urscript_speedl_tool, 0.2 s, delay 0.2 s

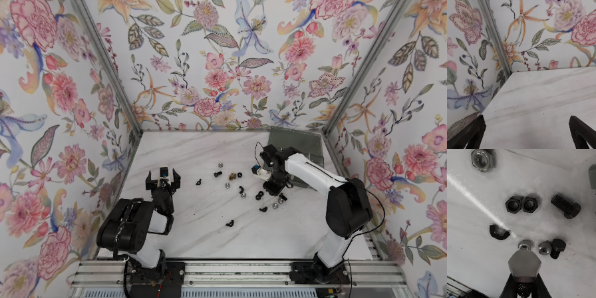R 212 791 416, 0 100 -3, 68 2 74, 15. L -272 746 488, -29 5 96, 94 23 27, 95. Camera 890, 0 77 64, 100 0 0

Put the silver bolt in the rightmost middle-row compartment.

speedl(in_tool([-0.120, 0.240, -0.026, 0.01, 0.00, -0.38]), a=5) # right
rq_move(255) # right
speedl(in_tool([0.000, 0.000, 0.000, 0.00, 0.00, 0.00]), a=5) # left
rq_move(0) # left
